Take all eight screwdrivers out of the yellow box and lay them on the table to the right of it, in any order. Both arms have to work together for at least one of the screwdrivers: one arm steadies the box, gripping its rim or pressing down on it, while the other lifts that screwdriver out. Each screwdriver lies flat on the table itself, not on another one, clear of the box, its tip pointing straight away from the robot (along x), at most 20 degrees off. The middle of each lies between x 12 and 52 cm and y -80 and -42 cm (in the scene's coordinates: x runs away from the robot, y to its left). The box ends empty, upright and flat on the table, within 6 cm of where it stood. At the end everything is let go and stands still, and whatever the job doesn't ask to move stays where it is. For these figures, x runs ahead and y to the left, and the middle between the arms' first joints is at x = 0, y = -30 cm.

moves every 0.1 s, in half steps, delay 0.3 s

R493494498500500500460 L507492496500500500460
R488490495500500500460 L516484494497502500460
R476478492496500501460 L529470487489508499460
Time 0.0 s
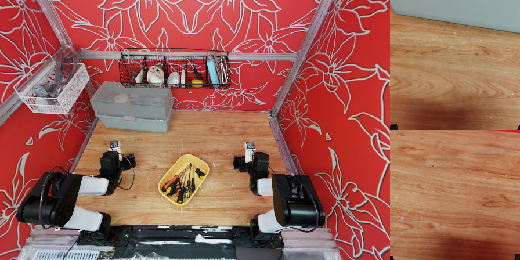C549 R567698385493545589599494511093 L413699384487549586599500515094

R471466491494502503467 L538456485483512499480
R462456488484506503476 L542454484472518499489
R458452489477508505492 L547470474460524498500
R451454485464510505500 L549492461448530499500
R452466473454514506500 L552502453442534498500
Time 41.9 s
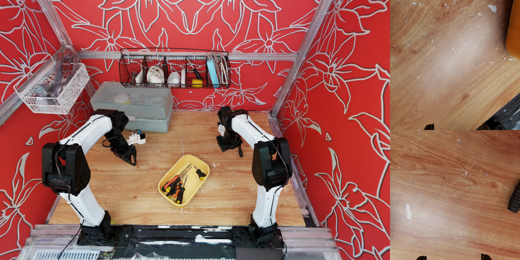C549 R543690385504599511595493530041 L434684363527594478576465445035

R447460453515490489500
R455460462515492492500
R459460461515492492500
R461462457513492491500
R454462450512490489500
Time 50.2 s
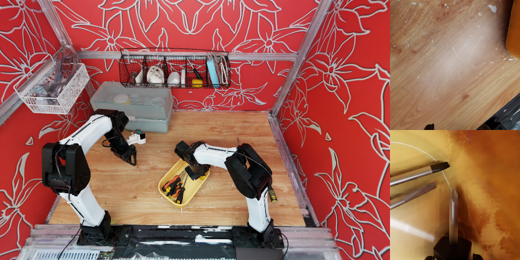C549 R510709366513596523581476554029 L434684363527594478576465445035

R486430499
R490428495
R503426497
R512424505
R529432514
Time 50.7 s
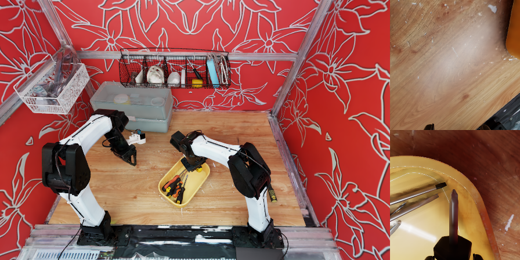C549 R506698369512596524581476554029 L434684363527594478576465445035

R540436523
R557450540501506504490
R564458547501512507490
R565466554504516513490
R562468557503520516490
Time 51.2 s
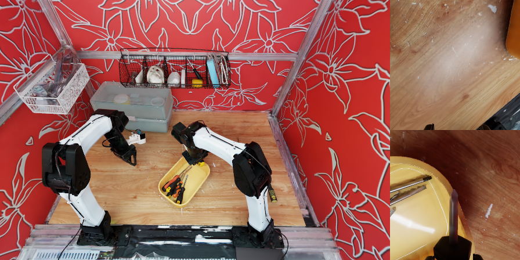C549 R511689372515597521582476553029 L434684363527594478576465445035

R550472552506518516490
R547474555508518517490
R545480559508518517490
R551484565506522519490
R534486556508516515490
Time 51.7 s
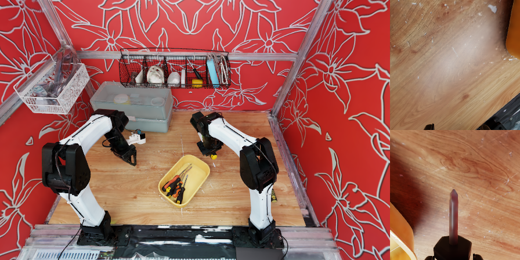C549 R526689381514598515589481541029 L434684363527594478576465445035

R534494556505516514490
R536498554504516513490
R544498563505520514490
R556508565504524513490
R556518562502524514490
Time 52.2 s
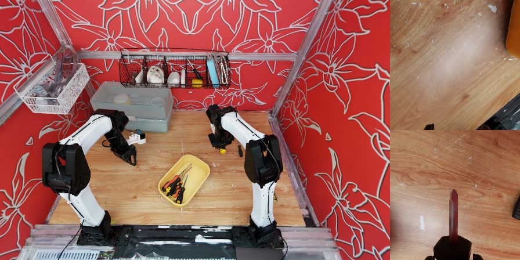C549 R537689390509599513595487527029 L434684363527594478576465445035

R537516550504518513490
R527528545505518514490
R523536546506520513490
R513528542508516512490
R511538536508514509490
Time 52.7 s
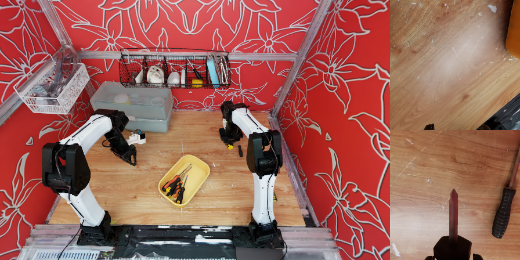C549 R550695399505599509599494511029 L434684363527594478576465445035

R506538530510512508490
R503542527508510506490
R502534520505508506490
R500530518504506504490
R498524515506504503490
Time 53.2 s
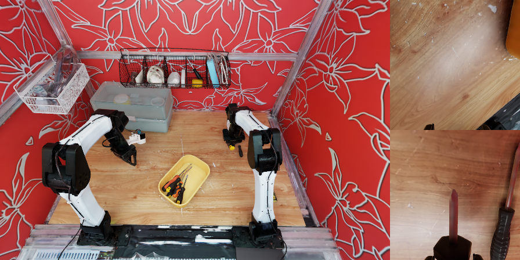C549 R553703403502600509600498504029 L434684363527594478576465445035

R498524513506504503490
R498524510506504503490
R498522510506504503490
R498518513506504503490
R498516513506502503490
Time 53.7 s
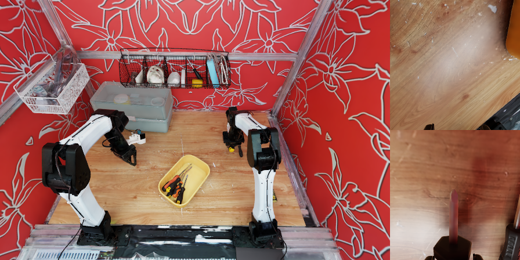C549 R554709405501600510600498502029 L434684363527594478576465445035

R499518511
R500516508
R500510508
R500510508
R500510508
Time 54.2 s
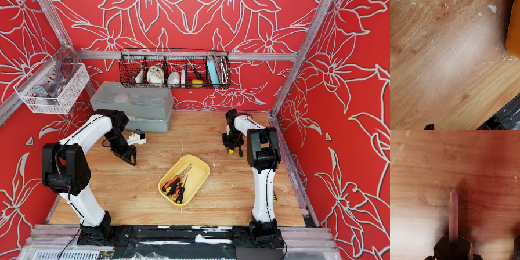C549 R554712405501599510600499502029 L434684363527594478576465445035

R500510508
R500510508
R498510507
R500510506
R500508506
R500510503
R498508504
R500510503
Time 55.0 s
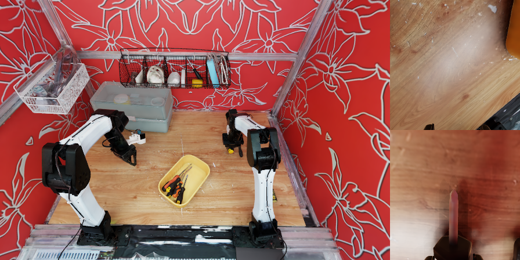C549 R554712406500599511600499502029 L434684363527594478576465445035

R500508503
R500504500500502500515
R500498500500502500515
R501480499500502500513
R500460500
R499434499
R496408501
R489388494504506502500
R480376483503508503500
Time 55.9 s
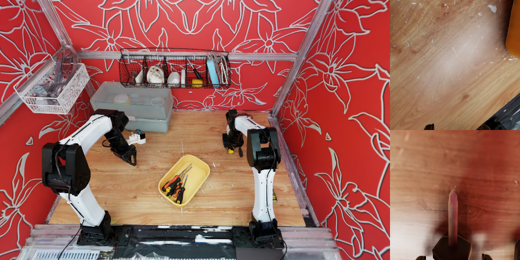C549 R554712405500599510600499502042 L434684363527594478576465445035

R466376466503512506500
R454378455504514507500
R435394443504516507500
R425410435502518509500
R439432445502518509500
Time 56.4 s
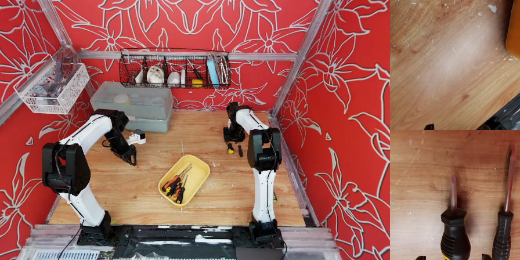C549 R553700405500600510600500497042 L434684363527594478576465445035

R442450439500520508500
R442460436500522508500
R435462432501524510500
R426458430504524510500
R423456435506524513500
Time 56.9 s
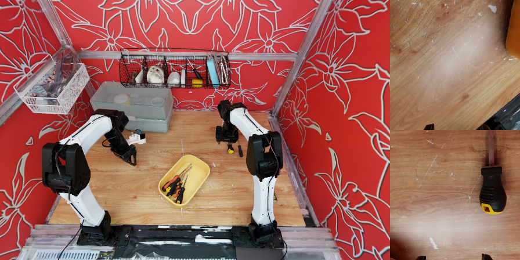C549 R540691394497600509599504487042 L434684363527594478576465445035

R424456440508526512500
R445460458509522510500
R445462458507522510500
R443464455508524512500
R433464444508524512500
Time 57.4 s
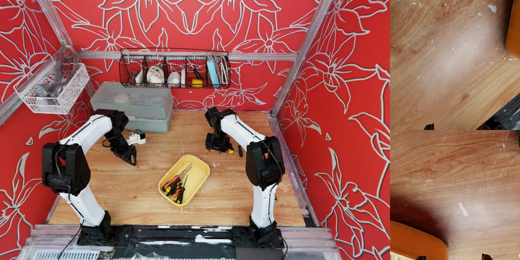C549 R527690381494600507597507477042 L434684363527594478576465445035

R444462453507518510500
R443460455507520510500
R444462453508524512500
R438464443505526512500
R449464452507520510500
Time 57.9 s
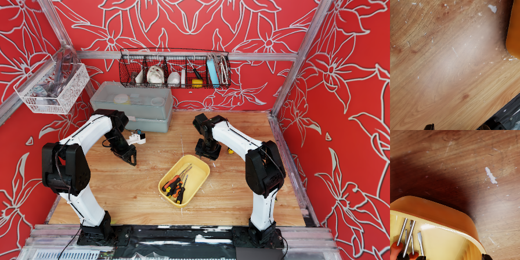C549 R516689372492599507594510468042 L434684363527594478576465445035

R447464456507522510500
R446466452505524512500
R439466445505526512500
R453466454507518510500
R453464457507520510500
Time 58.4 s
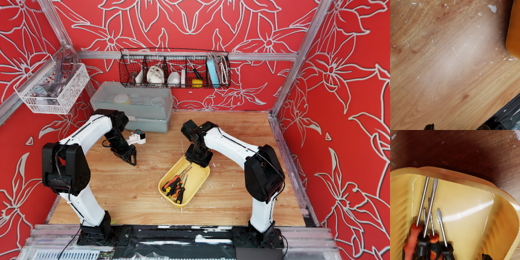C549 R504688362489599508589514456042 L434684363527594478576465445035

R451464455507524510500
R453464457507522510500
R444464450508520509500
R444464453509520510500
R447474462510518508500
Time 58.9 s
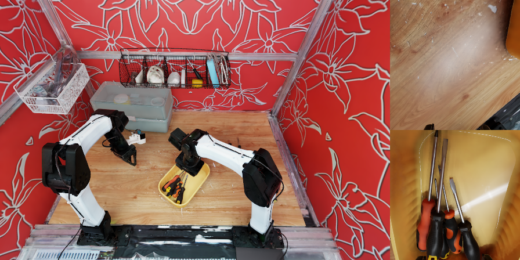C549 R494688353486599508584516449042 L434684363527594478576465445035

R449484471510514508500
R465484491510512508500
R474498502510510505500
R478506506508506503500
R481514503508504500500
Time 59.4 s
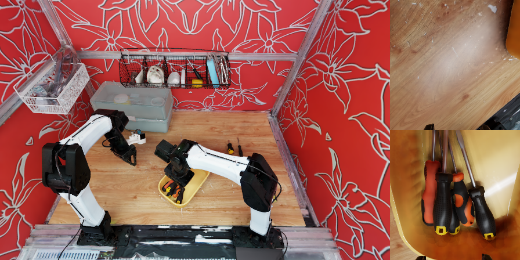C549 R484688342483598509580519443042 L434684363527594478576465445035

R486518499507502499500
R493510498506502497500
R494504500507502499500
R494502503507502499500
R496508501507500499500
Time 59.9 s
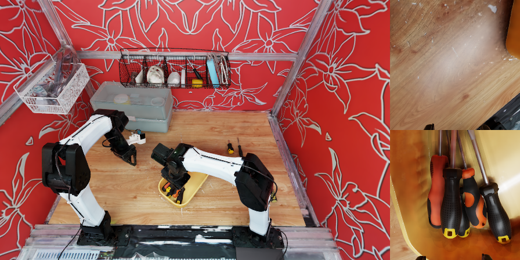C549 R481691343482598511578521441042 L434684363527594478576465445035

R494510500
R496512498
R496504498
hold
R500494500
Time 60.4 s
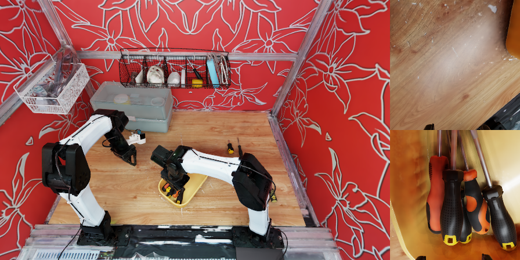C549 R480694343482598511578521441042 L434684363527594478576465445035

R500492500
R500492500
R501492501
R501492501
R501494501
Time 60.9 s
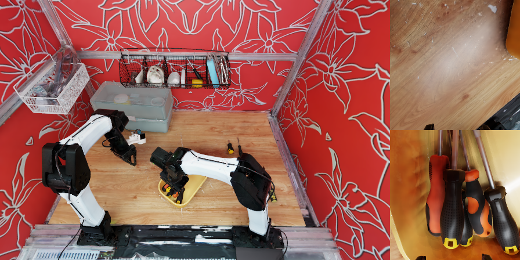C549 R479695343482598513578522441042 L434684363527594478576465445035

R500494500
R500494500
R500494500
R499494499
R497492500
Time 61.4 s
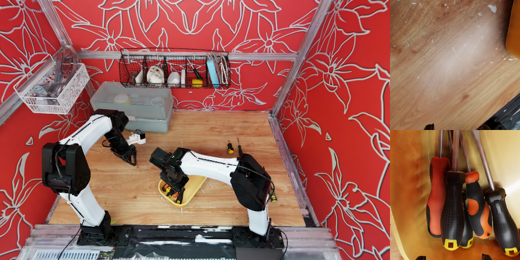C549 R479695343483598514578522441042 L434684363527594478576465445035

R497492500
R497494500
R496494501
R496494501
R497494500
R499496501
R500496500
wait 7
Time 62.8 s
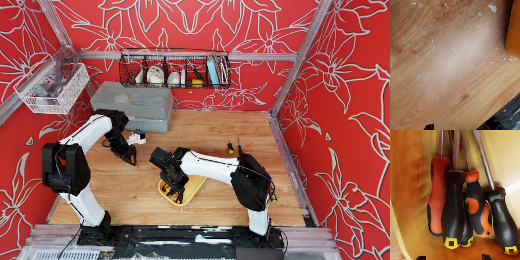C549 R479694343483597514578522441042 L434684363527594478576465445035

R496510498499500501494
R490518498499500501494
R485532495499498501500
R480544496499496499500
R485546495
R490556495496496496500
R494558497496498496500
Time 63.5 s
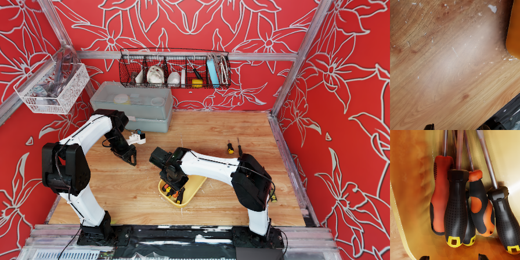C549 R478694343481597515578524442037 L434684363527594478576465445035

R496560496496498496500
R499562496495498494500
R499562496496498493500
R499560496496498493500
R502556493496498493500
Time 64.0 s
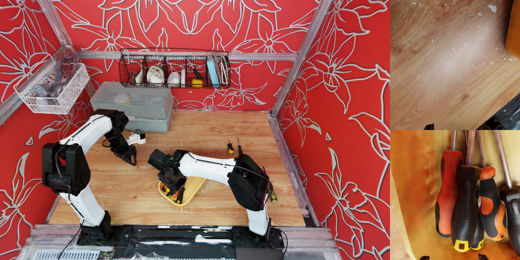C549 R476697344479597516578526443037 L434684363527594478576465445035

R503556494495498491500
R503556494495500491500
R503554494495500491500
R505548493496500493500
R506544495496498493500
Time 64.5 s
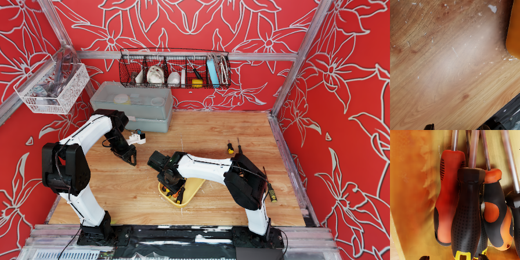C549 R475700344479597515578526443037 L434684363527594478576465445035

R507542493496498493500
R507542493496500493500
R509542492496500493500
R509536492496500493500
R506522495
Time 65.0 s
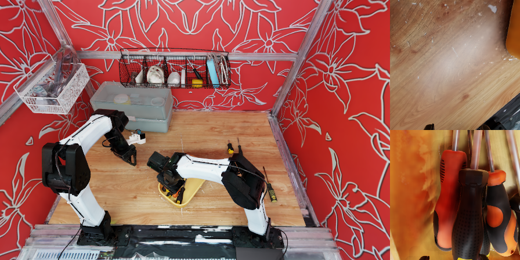C549 R474702344479597515578526443037 L434684363527594478576465445035

R500506500
hold
hold
hold
hold
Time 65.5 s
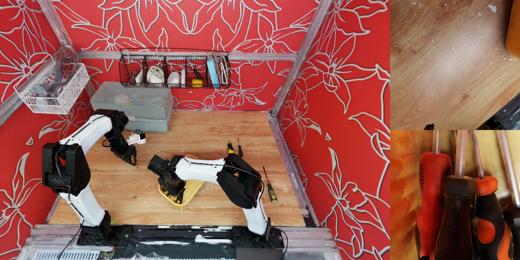C549 R475707343482597514579522443037 L434684363527594478576465445035

R500500500500500500463
R500500500500500500463
R500500500500500500474
R500500500500500500474
R500500500500500500474
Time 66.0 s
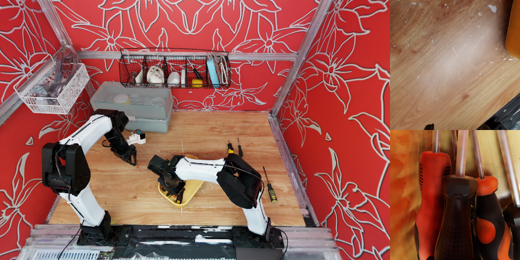C549 R475707343482597514579522443026 L434684363527594478576465445035

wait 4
R500494500
R500488500
R500476500
R500464500
R499446501
R496430504
R496418504
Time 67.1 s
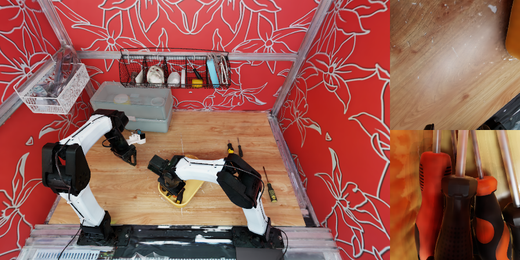C549 R476707343483598513579522443026 L434684363527594478576465445035

R497410503
R501404501
R503396500
R520392498
R534392496
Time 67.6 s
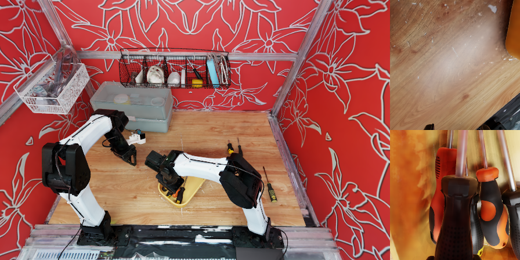C549 R475699343484598513579520443026 L434684363527594478576465445035

R557402494
R570412494
R587432497501496501490
R601456495501492499490
R582474493500490497490
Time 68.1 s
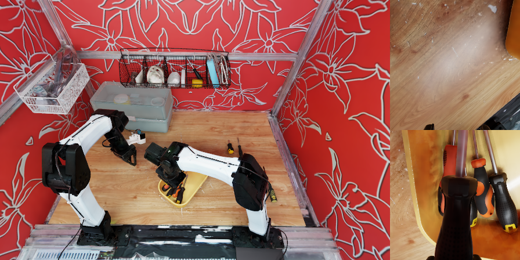C549 R478685342483598513579521443026 L434684363527594478576465445035

R580484493500486497490
R577486495501482499490
R587488494503482497490
R591484496504480499490
R591484493506478497490
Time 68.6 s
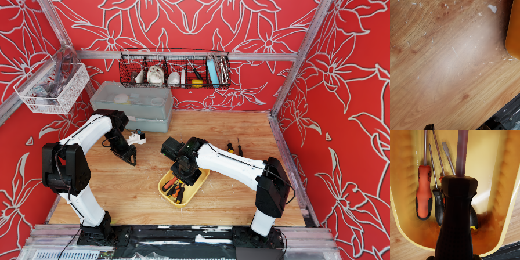C549 R495681341486598511582518445026 L434684363527594478576465445035

R594488493504476496490
R571488492503478497490
R571490492503478497490
R575492491503476497490
R591494490503476494490
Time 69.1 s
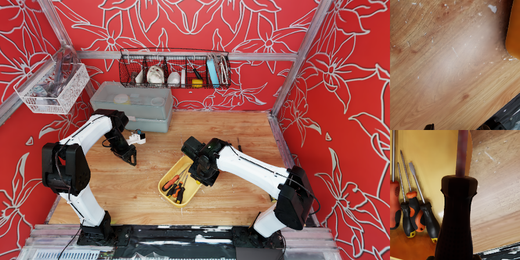C549 R513681341488599511586516452026 L434684363527594478576465445035

R571490492503480497490
R571490489503478497490
R576494488502476496490
R591496488503476494490
R571494487503478497490
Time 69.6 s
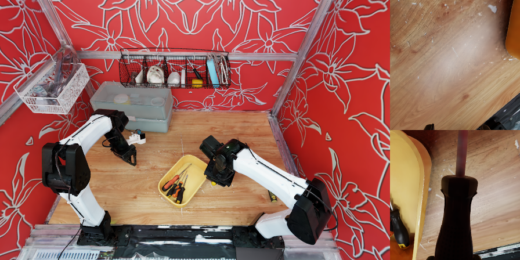C549 R526681340490599510590513460026 L434684363527594478576465445035

R570496485502476496490
R573498488502474496490
R586500487503474494490
R569496486503476494490
R566496483503472494490
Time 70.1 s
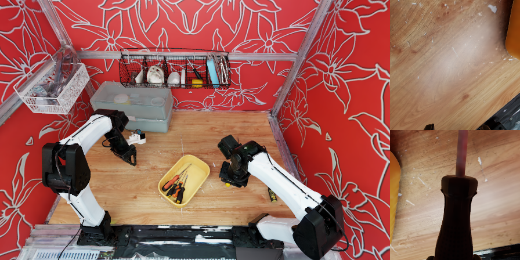C549 R542682339492599510594511468026 L434684363527594478576465445035

R571498487502472496490
R587502486503472494490
R562498488502474496490
R556504487504470496490
R562512488503468494490
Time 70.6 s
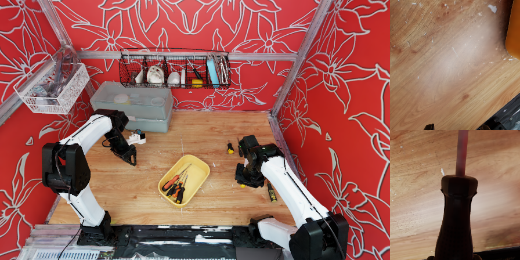C549 R557683338495599510596507474026 L434684363527594478576465445035

R564514490504474496490
R563526495506472495490
R558536502509468495490
R542530502509474495490
R534540507510474493490
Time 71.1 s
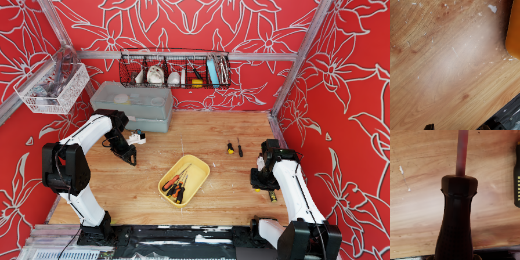C549 R571686335497600507598504483026 L434684363527594478576465445035

R531552513512476495490
R528550510510482496490
R522552512510486496490
R515546519512486495490
R510548518512490495490
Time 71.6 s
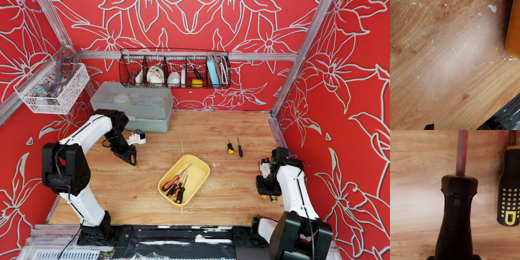C549 R578696333498600506600502494026 L434684363527594478576465445035

R510532518510494496490
R509524519511496498490
R509520519511498498490
R506522513509498498490
R505520512507498499490
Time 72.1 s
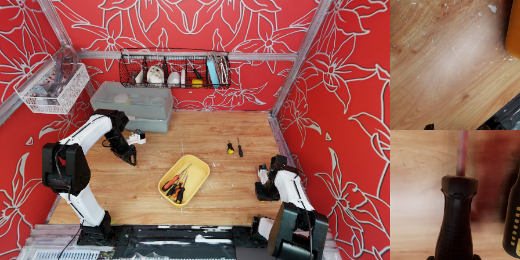C549 R580706333499600507600501499026 L434684363527594478576465445035

R505514512507498499490
R505512512507498499490
R504514510507498499490
R504514507
R503512506
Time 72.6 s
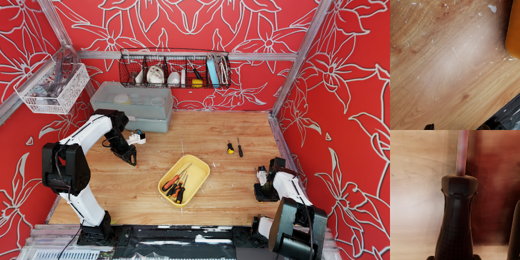C549 R580711333499600508600501500026 L434684363527594478576465445035

R501508501
R500508500
R500506497
R499506496
R499506496
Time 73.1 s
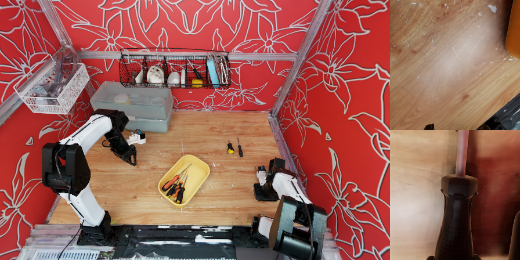C549 R581713335500599511600500500026 L434684363527594478576465445035

R499506496
R499506496
R497506494
R499502496499500501514
R499498496499500501514
R499482496499500501513
R500462497
R500436500
